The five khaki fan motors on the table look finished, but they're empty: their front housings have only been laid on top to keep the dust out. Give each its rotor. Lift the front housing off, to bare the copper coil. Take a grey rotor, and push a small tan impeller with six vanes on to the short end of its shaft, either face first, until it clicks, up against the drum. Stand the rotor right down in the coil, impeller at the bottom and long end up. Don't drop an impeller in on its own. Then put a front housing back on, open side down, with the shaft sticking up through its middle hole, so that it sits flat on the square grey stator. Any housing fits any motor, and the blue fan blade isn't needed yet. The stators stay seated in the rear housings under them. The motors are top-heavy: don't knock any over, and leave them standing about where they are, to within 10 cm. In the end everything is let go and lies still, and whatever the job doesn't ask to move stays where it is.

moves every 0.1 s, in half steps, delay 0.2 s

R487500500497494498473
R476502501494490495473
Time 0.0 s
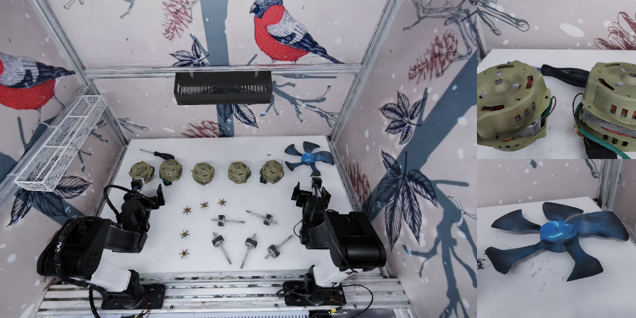C551 R572693372525520595597499474093 L405691372487519597599503513093

R450502502487480490486
R429498503483470486500
R412498505478462483500
R408504507475458480500
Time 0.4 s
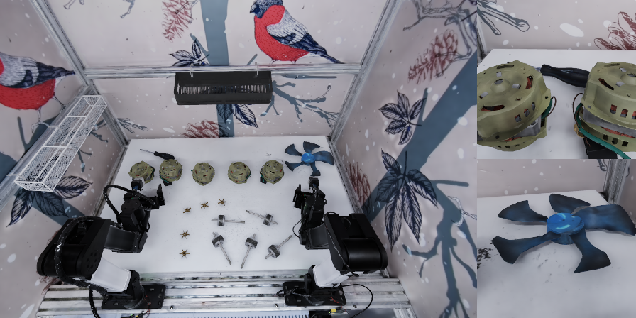C551 R569694371521524595598496479066 L405691372487519597599503513093

R406514502469456478500
R407522498467456477500
R407520492467456477500
R407518488467456477500
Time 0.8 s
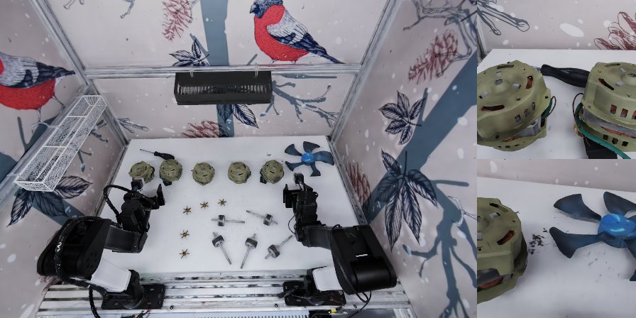C551 R554693373504532595599487501066 L405691372487519597599503513093

R408516484467454477500
R411514481469454478500
R412516476469454478500
R411516473469454478500
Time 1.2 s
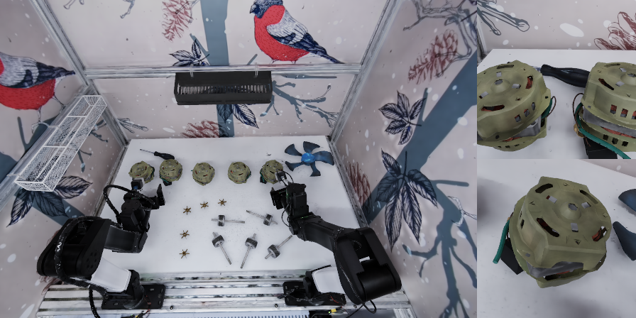C551 R540694372487546588594479525066 L405691372487519597599503513093

R411516471469454478500
R414522467467454477500
R417528460466454476500
R419528454466454476500
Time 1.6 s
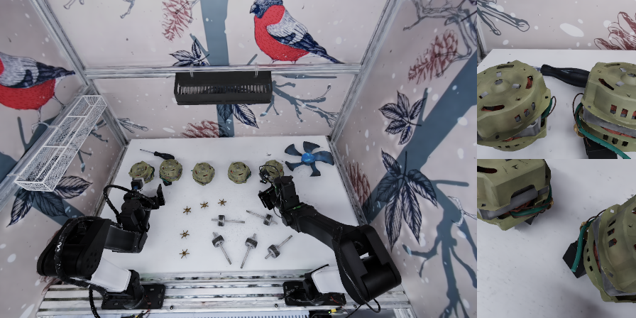C551 R525694370473559576584475549066 L405691372487519597599503513093

R420524450466454476500
R421522448467454477500
R424522445467454477500
R426524442466454476500
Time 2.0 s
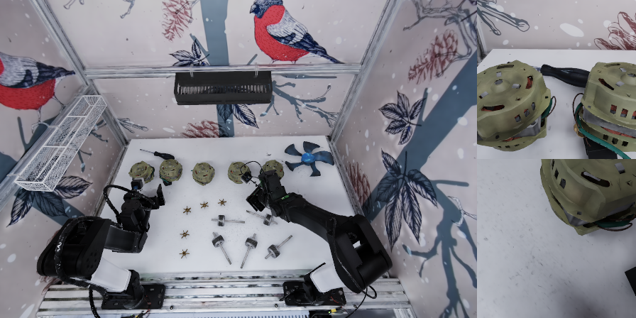C551 R511696366464572560567475570066 L405691372487519597599503513093

R429522439466454476500
R430522434466454476500
R435520431467456477500
R444520433469458478500
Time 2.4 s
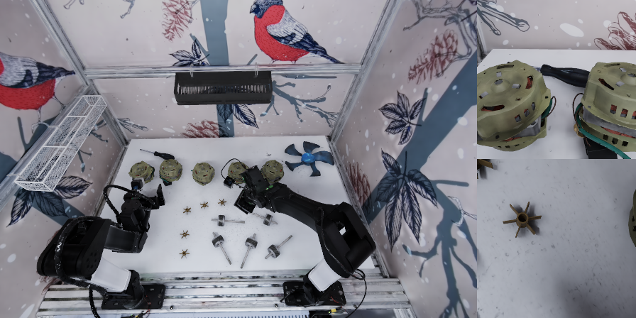C551 R498697360461583541547480586066 L405691372487519597599503513093

R460518441472466481500
R470516448475472483500
R476514453478476485500
R478512457479478488500
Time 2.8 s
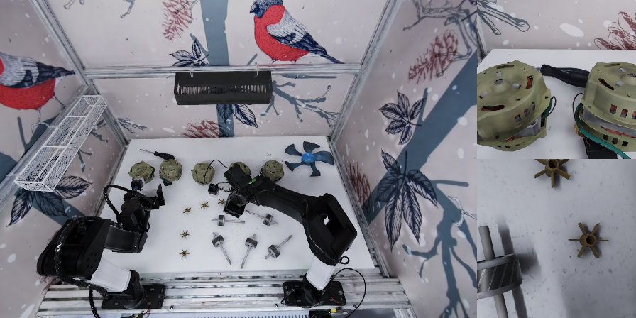C551 R488699353463590524529487595066 L405691372487519597599503513093

R481512462482480491500
R485510468483482492500
R490508471486486492500
R485506473488486493500
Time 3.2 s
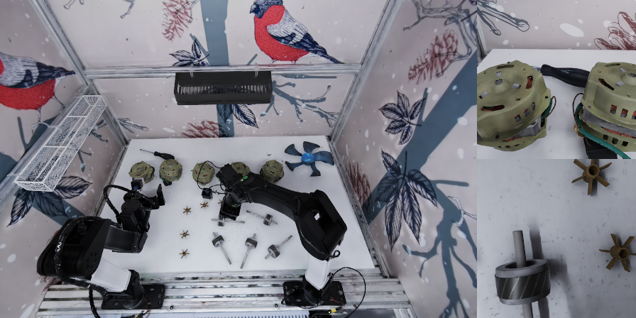C551 R484700349465593514520492598066 L405691372487519597599503513093

R485508473488486493500
R485508473488486493500
R487508474488486493500
R493508477489490494500
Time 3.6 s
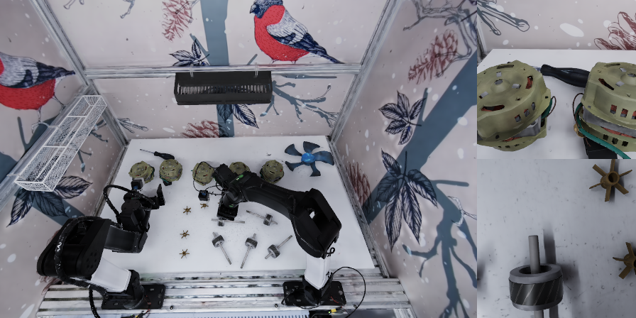C551 R482700347467594510515495599066 L405691372487519597599503513093

R496506479490492497500
R499506482492494497500
R500506484492494497500
R500506484492494497500
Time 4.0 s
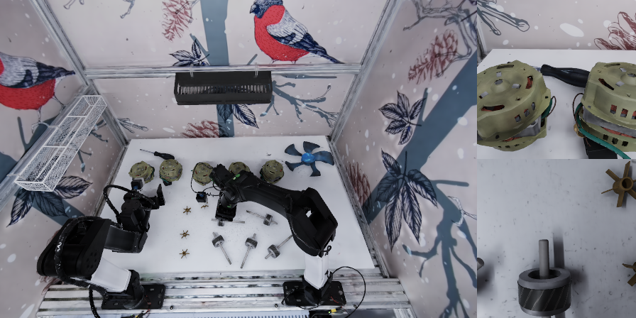C551 R481700346468594507512496599066 L405691372487519597599503513093

R498506486492494497500
R497504488494496498500
R499502492
R499500494
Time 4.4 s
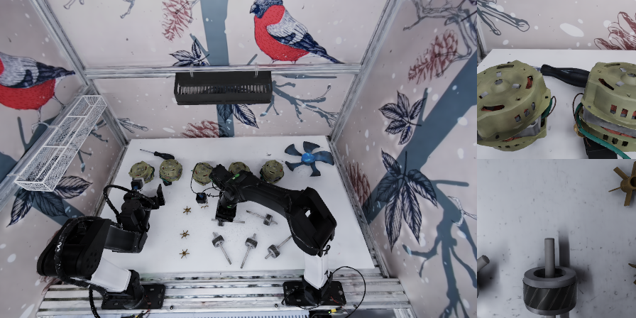C551 R481700345469595505511498599066 L405691372487519597599503513093

hold
hold
hold
hold
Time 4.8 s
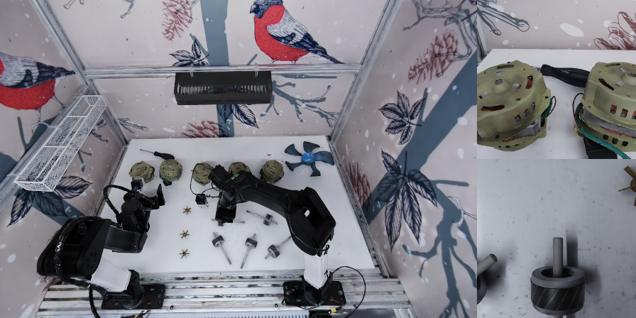C551 R480701344469595503510500600066 L405691372487519597599503513093

hold
R505522504
R508542506
R505558507
R502564507
R497554508
R494538508
R494530508
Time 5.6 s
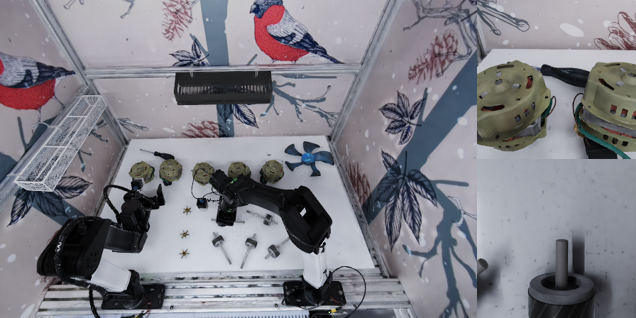C551 R481708344471596502509501600066 L405691372487519597599503513093

R495526506
R496528505
R499528502
R497528500
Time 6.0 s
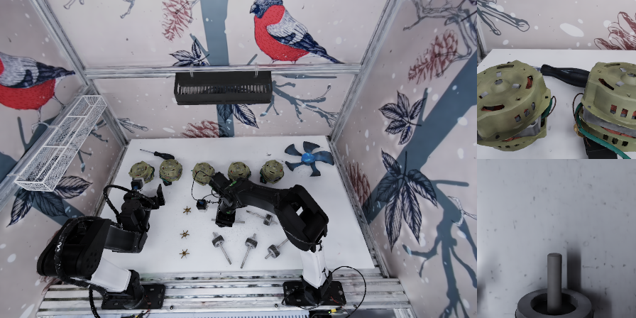C551 R479712345469595503509500600066 L405691372487519597599503513093

R498528499
R500524497
R502520497
R504514498
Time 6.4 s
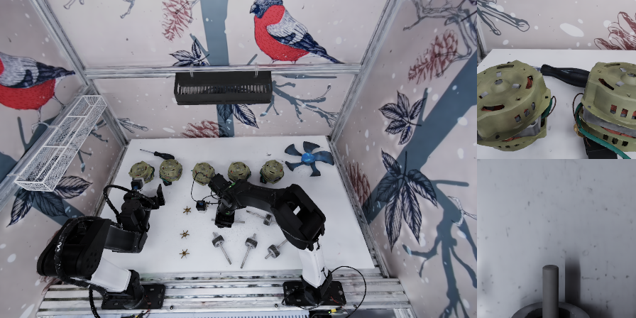C551 R478715345469595503509499600066 L405691372487519597599503513093

R504512498
R504512498
R505512497
R505510497
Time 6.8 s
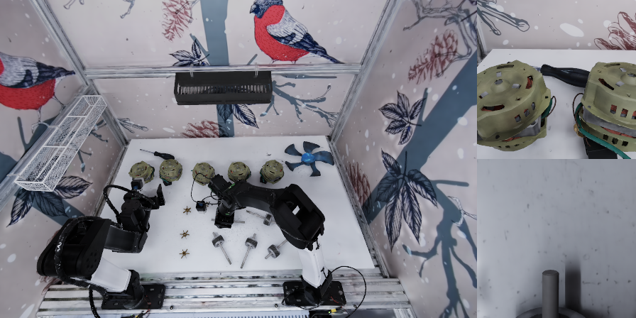C551 R478715345469595504509499600066 L405691372487519597599503513093

R503506500
hold
hold
hold
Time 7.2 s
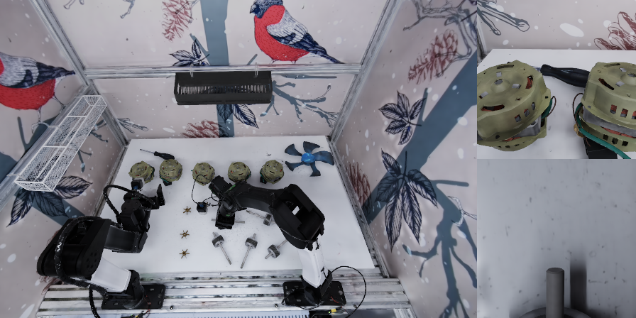C551 R479717345469595503509500600066 L405691372487519597599503513093

hold
R502500501500500500460 L507502495494502501460
R502500501500498500460 L511504489490504503460
R502500501500498500460 L523508477478508505474
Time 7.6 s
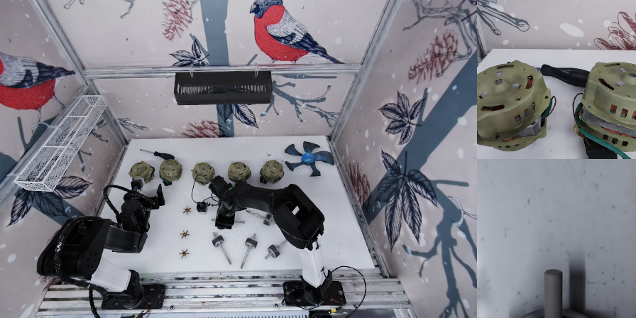C551 R479717345469595503509500600056 L405691372487519597599504513084

R502500501500498500460 L532512466468512505493
R502500501500500500460 L539524457455516508500
R502500501500500500460 L541538451444518512500
R502494501 L544550448438520514500
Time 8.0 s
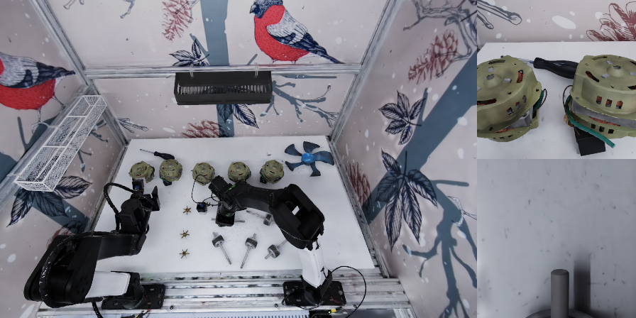C551 R479717345469595503509500600043 L408690369490525596599505509048

R502488501 L543556442435520515500
R502472501 L542558437433520514500
R503458500 L540552433435520515500
R506430499503498505490 L540544433438520514500
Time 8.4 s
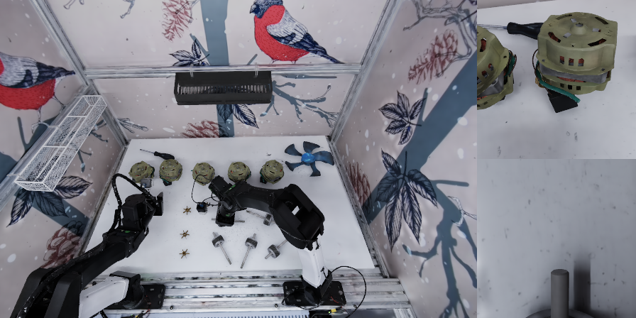C551 R479717345469595503509500600043 L415692363497547588599510498048

R506404502509498515490 L540536430439520513500
R506378499515496527490 L538532433442520513500
R505358497521496537490 L535532433443518511500
R505382494517494534490 L523528445454514510500
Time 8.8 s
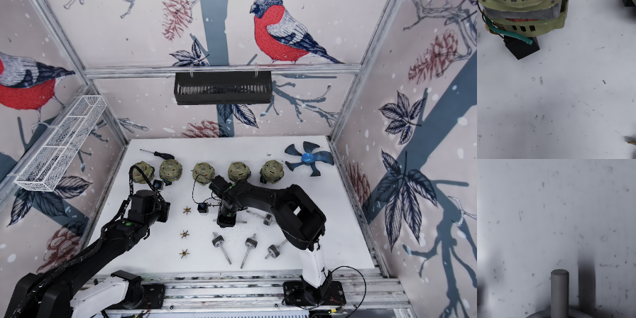C551 R481714343471596501509502600043 L422697355502569572598514484048

R507400485517492539490 L526526441454514510500
R509410482520490546490 L530520440453514508500
R514422476525488553490 L540518437447516509500
R505416484531488560490 L539516434445516508500
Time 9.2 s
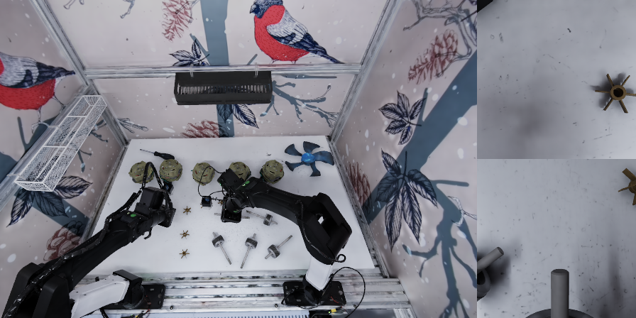C551 R484700341458591507509496600043 L428701348503584554595514472048

R492422494534486563490 L537518430444516509500
R484430500533486559490 L530518430447514509500
R477434507530488552490 L523512439457510507500
R474434507530488546490 L517508447462506506500
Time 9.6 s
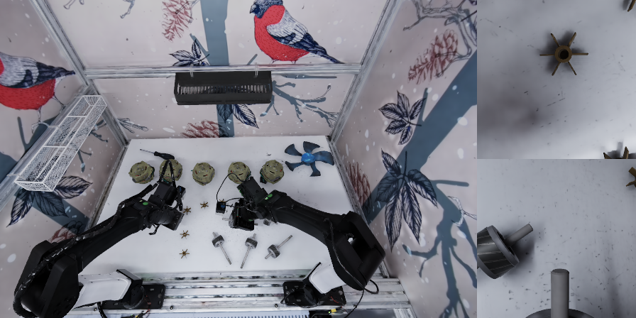C551 R491697335442581512508492599043 L435704341503595532591511459048

R475432509529488544490 L514502453468506505500
R480430510527490539490 L514500460471506505500
R480432510526492535490 L511500463475504503500
R479434511525492533490 L508498468478502503500
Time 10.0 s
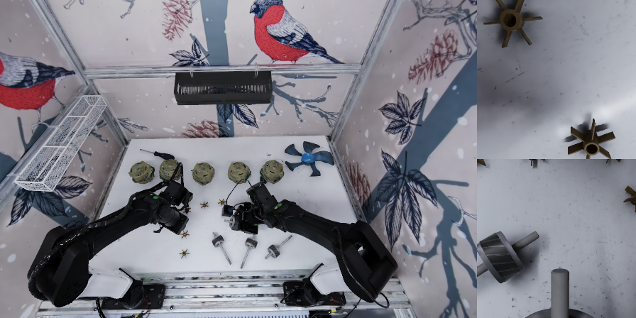C551 R492697334432572514508488599043 L439706336502599517588506453048

R481438508524492534490 L508498468479502504500
R485440506524492534490 L509498469480502502500
R488440506524492534490 L508496473482502504500
R485436506525492533490 L503496477485500503500
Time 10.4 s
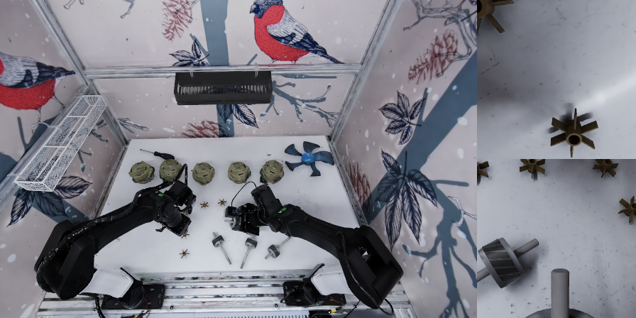C551 R493696333427566516508485599043 L441707333501600509587503450048

R483434509524492531490 L501494483489500501500
R480434510523492529490 L500492484492500501500
R481436511521492525490 L500492484492498501500
R481440511521494522490 L498492486492498501500
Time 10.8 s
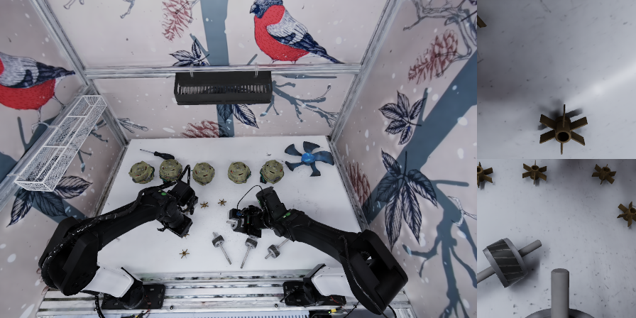C551 R494696332423561517508483598043 L442707332501600505586502449048

R483442509519494520490 L500494487493500502500
R484444510518494519490 L497496490
R485450509516494515490 L498500493
R488466509511496511490
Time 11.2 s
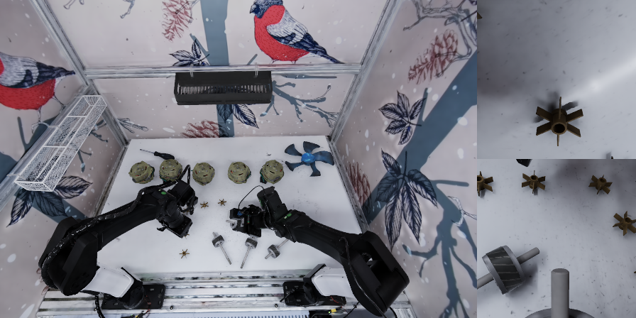C551 R493694332420558518508481598043 L442706331500600503586501449048

R492480507508498506490
R495488506505500504490
R498492506
R499494504
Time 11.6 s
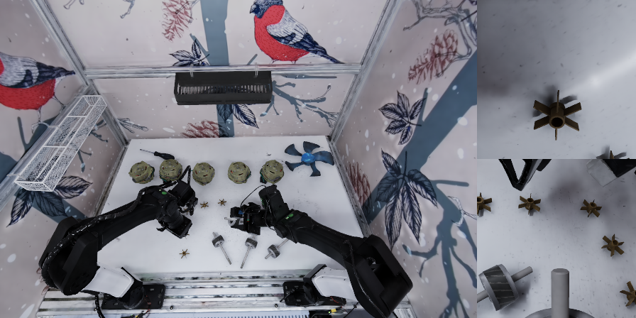C551 R491689333417552519507477597043 L441706330500600501586501449048

R500496503
R500496503
R500496503
hold
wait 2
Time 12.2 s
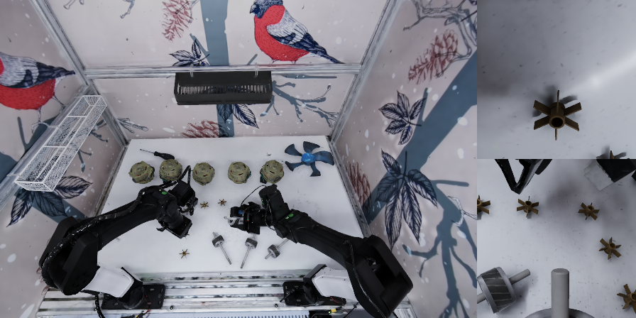C551 R491689333416551519507476597043 L441706330500600501586501449048

hold
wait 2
L498520499501502498500
L498536496501506498500
L495546491500508500500
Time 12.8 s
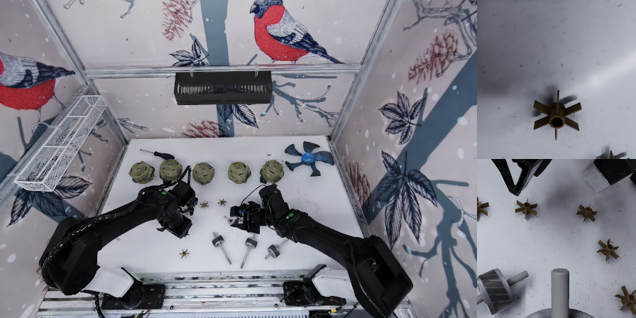C551 R491688334416551519507475597043 L441706330500600502586501449048

L493540489497508500500
L497534495500508500500
L500530497501508498500
L498530493500508500500
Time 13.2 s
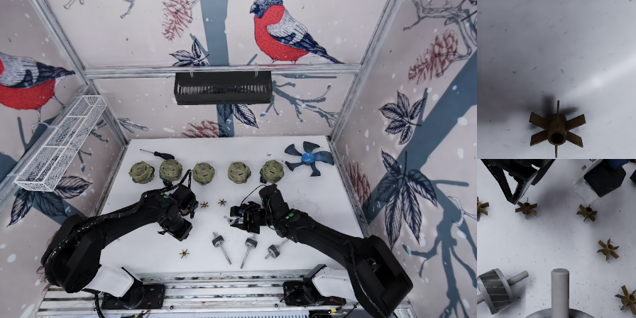C551 R491688333416551519507475597043 L441711330500600502585501448048

L496530492497506500500
L497522495
L498522493
L496522492
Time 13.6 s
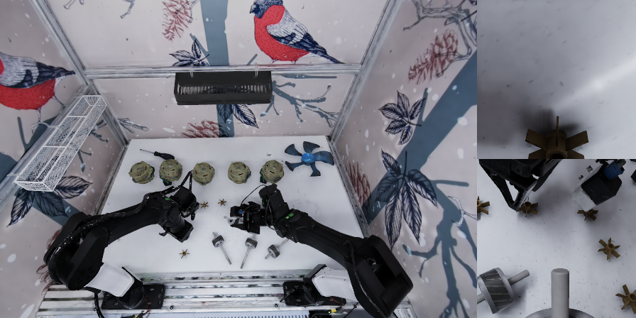C551 R491688333416551519507476597043 L441715330500600502585501447048

L496522489
L494520488
L496516489
L496514489
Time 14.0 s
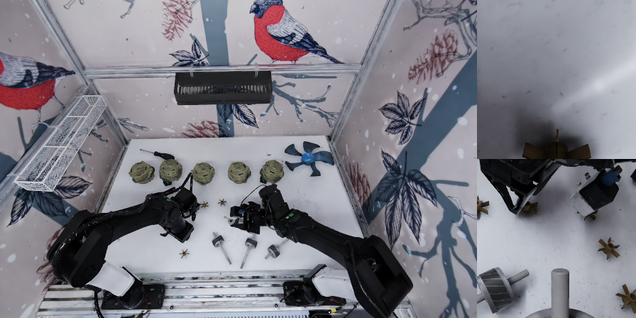C551 R491688333416551519507476597043 L441717330500600502584501447048

L496512489
L494510488
L493510487
L493510487
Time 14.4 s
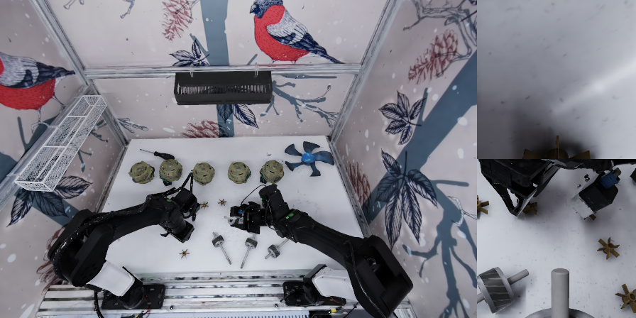C551 R491689333416551519508476597043 L442717330501600503584501447048

L494508488
L499504494
hold
hold
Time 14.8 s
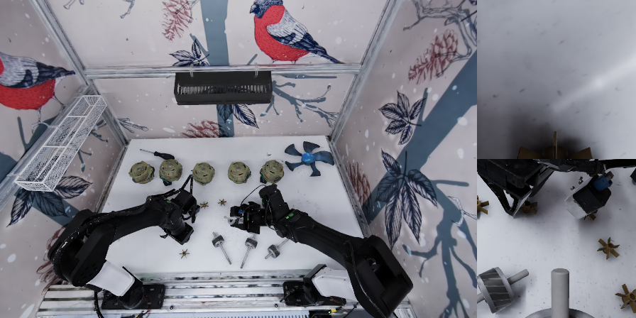C551 R491689333416551519508476597043 L441719329500600501584501445048

hold
hold
L498500499500500500476
L498500499500500500476
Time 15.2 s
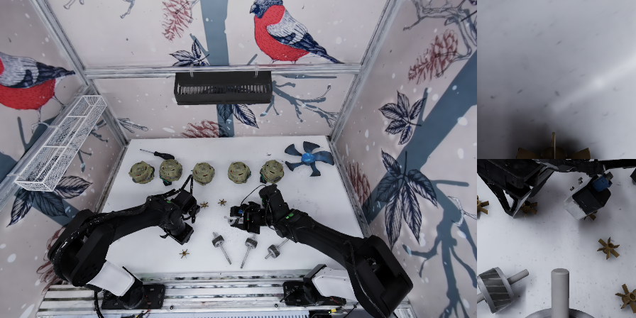C551 R491689333416551519508476597043 L441719329500600501583500445048

L500500500500500500488
L500500500500500500493
L500500500500500500493
L500500500500500500493
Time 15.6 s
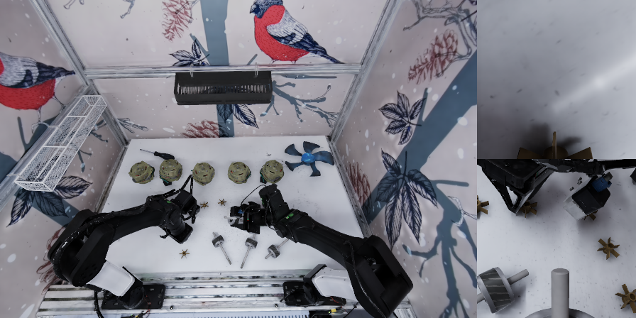C551 R491689333416551519508476597043 L441719329500600501583501445032

L500492500
L500484500
L500468500
L500450500
L510430503503500492490
L521418506507502485490
L535414504507504472490
L546416500507506462490
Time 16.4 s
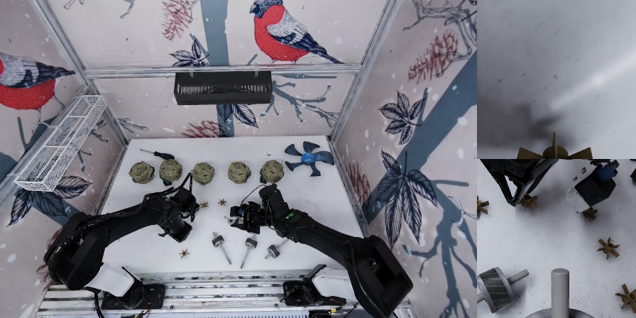C551 R491689333416551519508476597043 L441714329501600501583500445032

L557416499508508455490
L563416501510508449490
L570414505511508445490
L573410507512508443490
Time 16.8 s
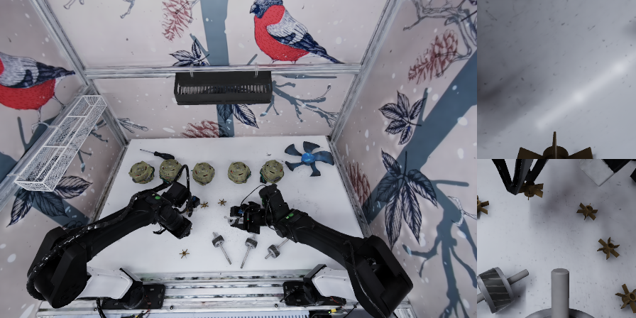C551 R491689333416551519508476597043 L447703328518598505581488442032

L578406511514510440490
L581402513517510440490
L584398513520510436490
L584398513518510438490
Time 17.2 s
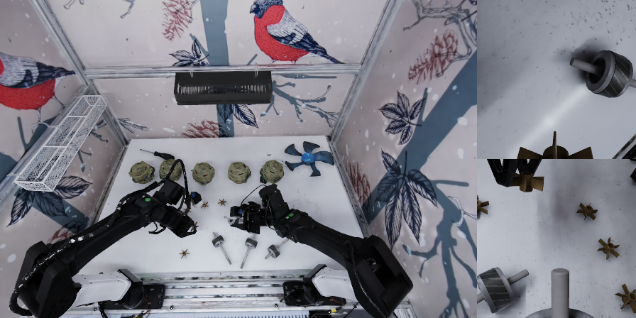C551 R491689333416551519508476597043 L456694327541591505573470438032

L567416512514506450490
L563430511512506456490
L559438509511504460490
L556442506510504462490
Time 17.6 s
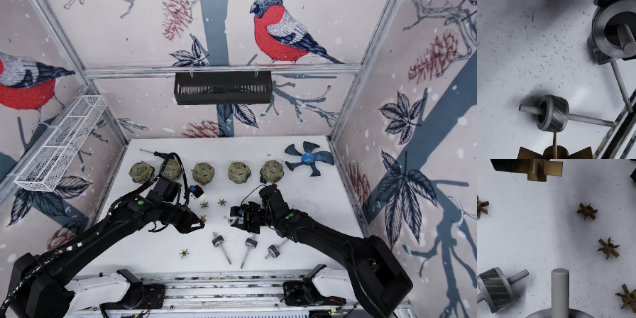C551 R491689333416551519508476597043 L465684328562578509562458434032

L551452507510504467490
L547460509510502472490
L542468508509502476490
L538472510508502481490
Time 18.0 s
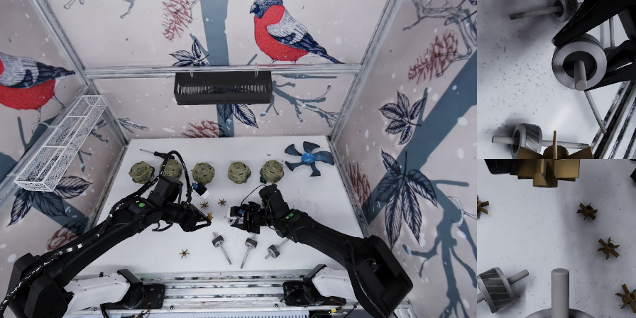C551 R491689333416551520508476597043 L471680328572569509555452431032

L531474509508500483490
L530480511506500487490
L527488508504500488490
L525492510505500491490
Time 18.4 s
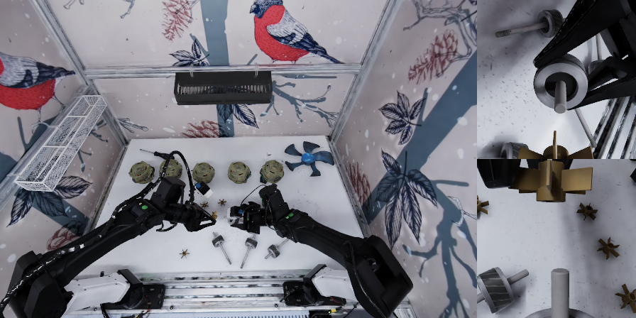C551 R491689333416551520508476597043 L475679329576565510551450430032

L521490509503500492490
L517486511503498492490
L514484511506498492490
L513482510506498492490
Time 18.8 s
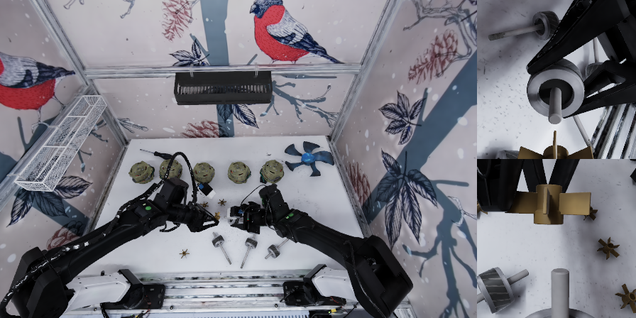C551 R491689333416551520508476597043 L477680329576564509550449430032

L511482509506498492490
L508484509505498494490
L507486508504498495490
L506490505
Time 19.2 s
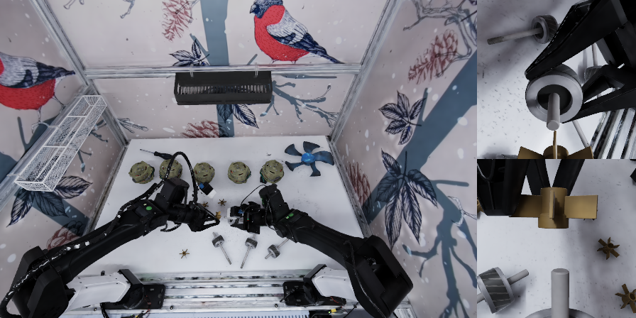C551 R491689333416551520508476597043 L478679329577563510550449430032

L505492504
L503494502
L500496503
L499496502
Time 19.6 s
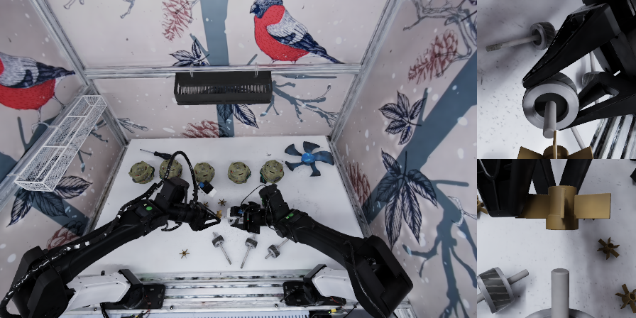C551 R491689333416551520508476597043 L479679330578561511550449430032

L499496502
L499496502
L499496502
L499496502
L499496502
L499496502
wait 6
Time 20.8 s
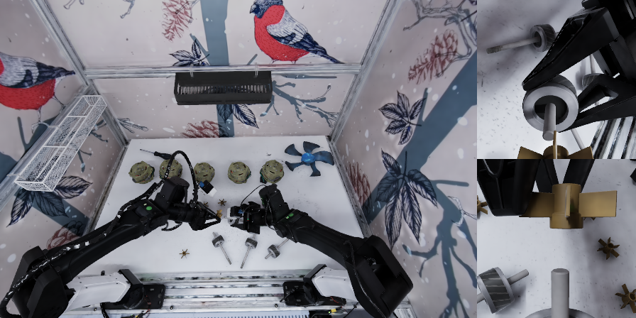C551 R491688333416551520508476597043 L479678330578561511550449430032

hold
L503506500
L506514499
L504514501
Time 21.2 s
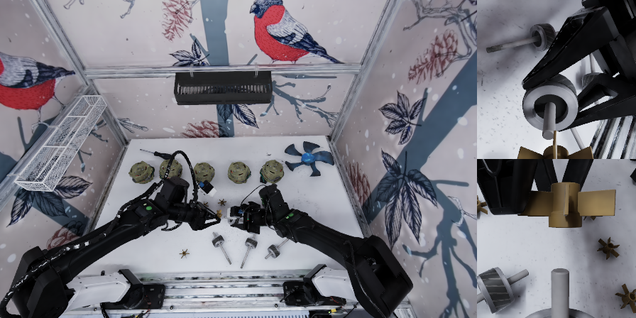C551 R491688333416551520508476597043 L479678330578561511550449430032

L506520502
L507526501
L508532499
L511538499
L513540500
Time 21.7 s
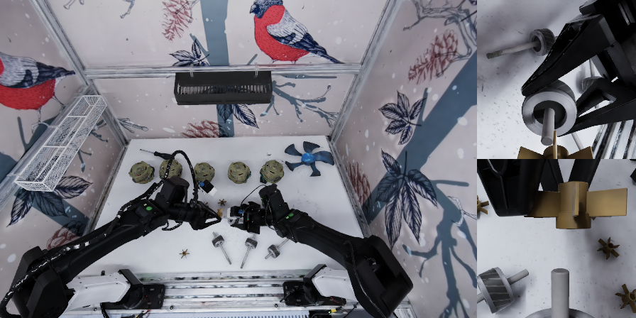C551 R491688333416551520508476597043 L480678330579560512549450429032

L510534500
L507530501
L503526500
L501526498
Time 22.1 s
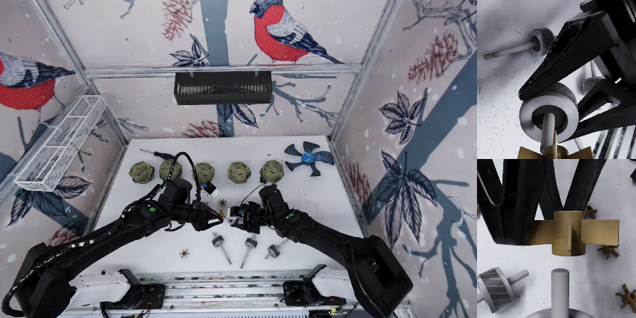C551 R491688333416551520508476597043 L481679330579560512549451428032

L500528497493498502490
L500528497493500502490
L500524497
L501512498
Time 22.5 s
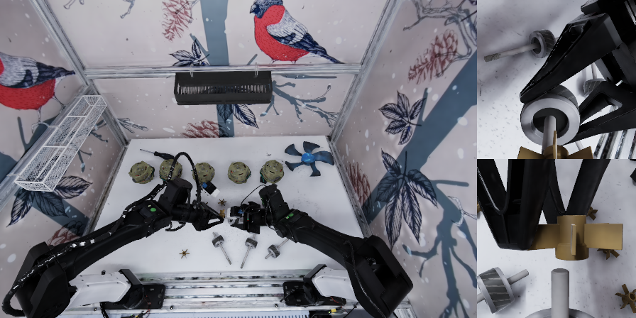C551 R491688333416551520508476597043 L482680331579560512549450428032

hold
hold
hold
hold
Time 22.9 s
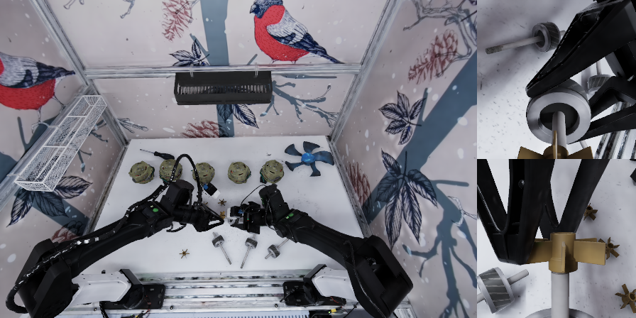C551 R491688333416551520508476597043 L482683331578561511550449429032

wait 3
L498500496
L497500498
L500502497
hold
